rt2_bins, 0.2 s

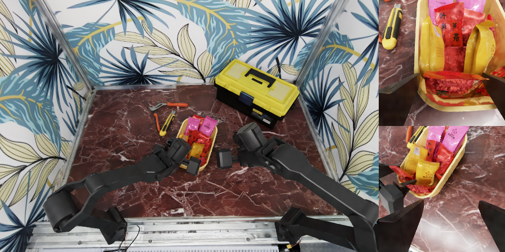R 226 -111 176, 44 37 -81, 26 -92 -28, 70. L 272 75 79, 61 -22 -76, -37 -93 -3, 81. Camera -109 24 869, 55 2 -83, 0 -100 -2

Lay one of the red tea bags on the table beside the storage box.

0 128 128 128 128 128 128 48 128 128 128 128 128 128 133
